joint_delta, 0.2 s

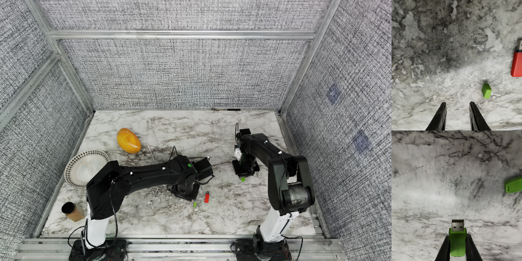R joints 8 99 65 -58 -1 -2, 285 -266 60, -5 -1 -100, 15 -99 0, 17. L joints -59 115 86 -61 -3 -44, 193 -14 59, 4 4 -100, -29 -96 -5, 25. Camera -138 -56 893, 64 0 -77, 0 -100 0

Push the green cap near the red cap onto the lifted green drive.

R501477504494503501483 L480510532481524514499
